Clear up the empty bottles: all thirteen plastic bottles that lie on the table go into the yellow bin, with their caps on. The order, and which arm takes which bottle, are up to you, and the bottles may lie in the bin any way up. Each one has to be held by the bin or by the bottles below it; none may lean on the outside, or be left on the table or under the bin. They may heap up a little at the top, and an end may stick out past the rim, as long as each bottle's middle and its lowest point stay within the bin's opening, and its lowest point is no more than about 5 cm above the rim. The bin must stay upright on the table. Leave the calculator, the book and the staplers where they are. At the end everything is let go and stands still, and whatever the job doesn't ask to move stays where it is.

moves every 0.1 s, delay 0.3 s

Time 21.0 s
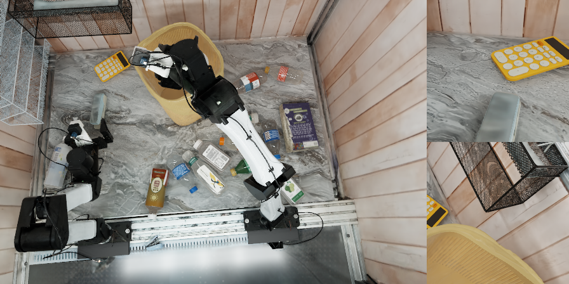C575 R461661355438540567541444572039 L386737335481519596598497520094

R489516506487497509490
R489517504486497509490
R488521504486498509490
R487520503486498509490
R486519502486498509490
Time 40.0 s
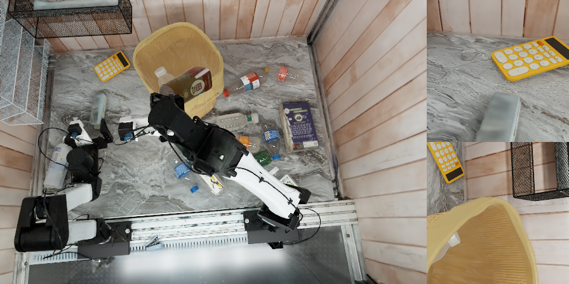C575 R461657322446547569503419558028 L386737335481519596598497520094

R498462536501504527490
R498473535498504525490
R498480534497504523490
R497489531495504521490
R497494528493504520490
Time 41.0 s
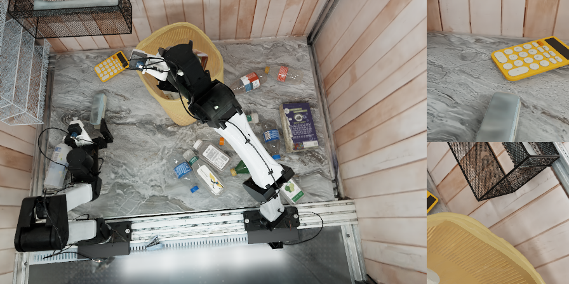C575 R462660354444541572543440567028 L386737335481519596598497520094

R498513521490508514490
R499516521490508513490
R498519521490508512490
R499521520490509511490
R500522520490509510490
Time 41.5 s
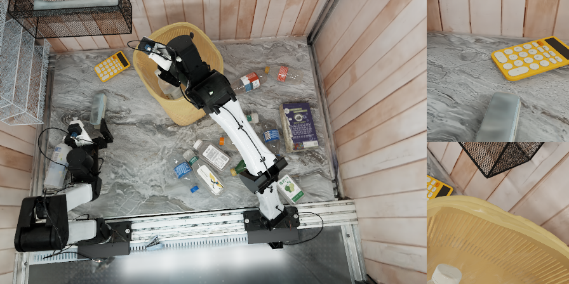C575 R463673363448549569557459572028 L386737335481519596598497520094

R501523520491509509490
R503524519491509508490
R504524519491510507490
R505524519492510506490
R505526518492510505490
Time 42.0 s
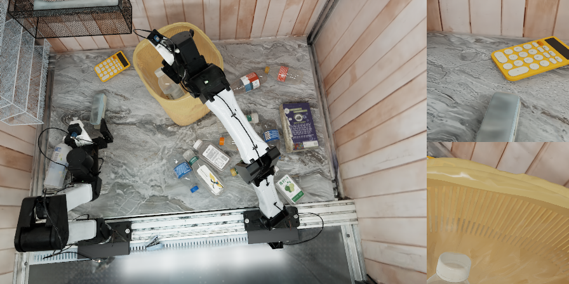C575 R464688371453559566568476570028 L386737335481519596598497520094

R507523517493510505490
R508520517494511505490
R509518517495510505490
R505509513497508504490
R504506512499507503490
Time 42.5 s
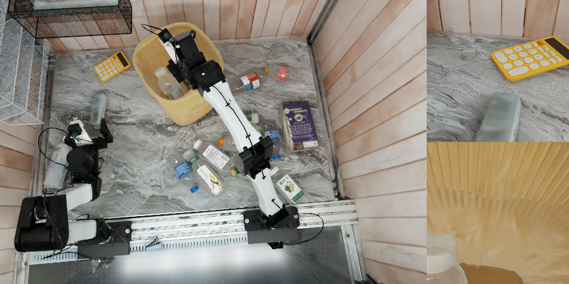C575 R467705379460569561577488563028 L386737335481519596598497520094

R503502510500506503490
R503501509501505503490
R503498509502504503490
R503499509502504503490
R501500509502503502490
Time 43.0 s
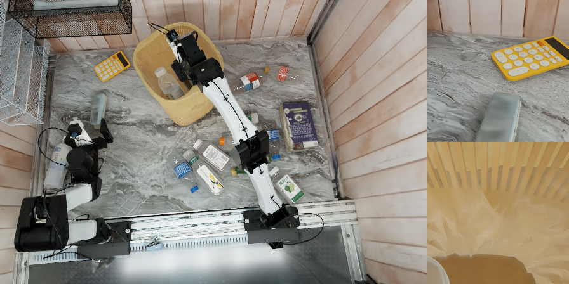C575 R470715382465574557582495557028 L386737335481519596598497520094

R500502509502503502490
R499501509502503502490
R499495508503502502490
R499492507504502502490
R499490507504502502490
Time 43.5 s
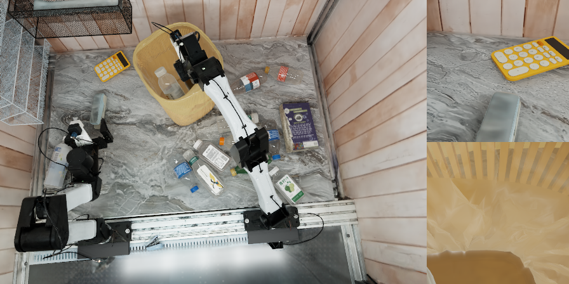C575 R472720384467576556584497554028 L386737335481519596598497520094

R499489507504502502490
R499489507504501502490
R499488506504501502490
R500487505505501502490
R499484504505501502490
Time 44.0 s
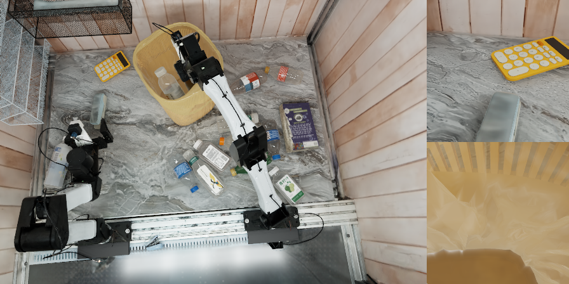C575 R472723385468577555585498553028 L386737335481519596598497520094

R498484504505501502490
R498484504505501502490
R498484504505501502490
R498484504505500502490
R498485503505500502490
R499486502504500502490
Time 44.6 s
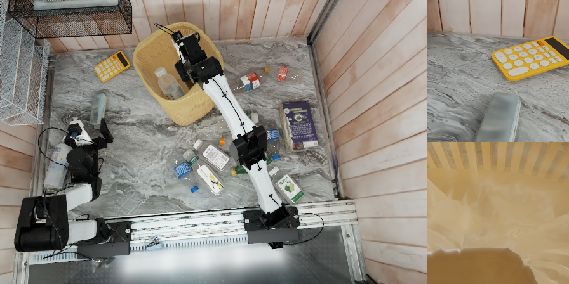C575 R472724386468578555585498552028 L386737335481519596598497520094

R500488501503500501490
R501490499
R501491498
R501491498
R501493498
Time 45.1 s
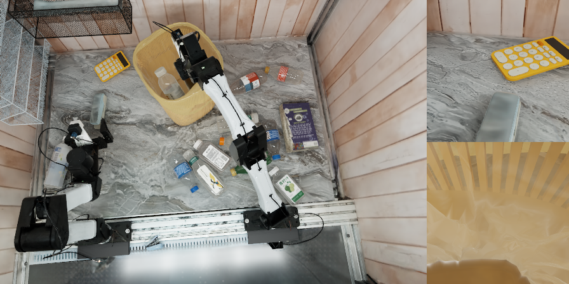C575 R471722387468575557586498552028 L386737335481519596598497520094

R501496499
hold
R500503499
R500506499
R500506499
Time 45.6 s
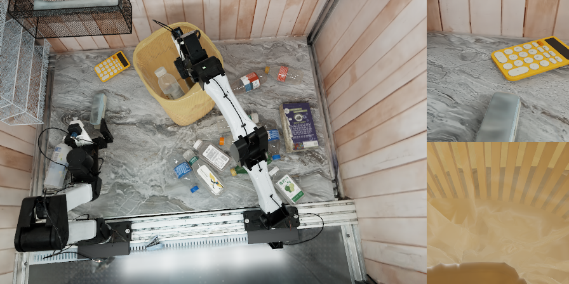C575 R472719387467574559586498551028 L386737335481519596598497520094

R501506499
R500505500
R500505500
R500505500
R500505500
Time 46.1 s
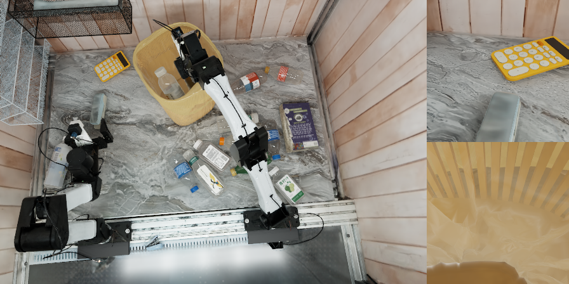C575 R472719387467574558586498551028 L386737335481519596598497520094

R500505500499500500520 L506503498497503504500
R500504500499500500520 L512505496494505508500
R502494495501500499517 L518510492490508513500
R503483490502499498500 L522513489487510517500
R505470485504498497500 L526515486485513519500
R506454481506497498500 L528518483484514520500
R505447476507495499500 L531517482484516521500
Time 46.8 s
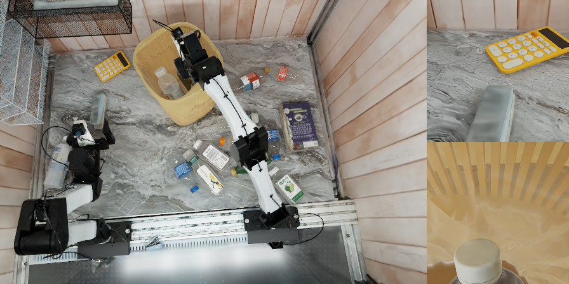C575 R472720386468575558586497551047 L389738335484522596599504515094

R502447473507494500500 L533517481485517521500
R502452472505492501500 L533516481485517521500
R503460471503491501500 L533514481486518521500
R507467470501489502500 L531511483487517521500
R509468469499487503500 L529506485489517520500
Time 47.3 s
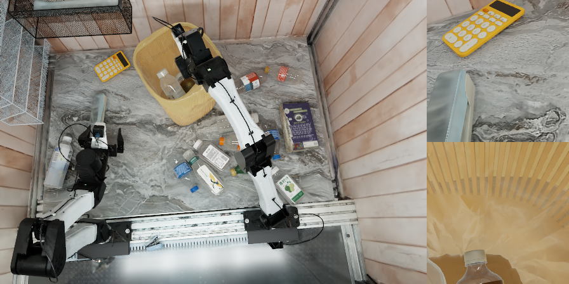C575 R475704380466570562584494553047 L402739330497533594596526494094

R507476474499489503500 L521502490492513515500
R511474476499489504532 L518501491493512514500
R515473475500489505532 L519501490493512514500
R516474474499489505518 L521499491493512513500
R518472472500488506500 L522496490494513513500
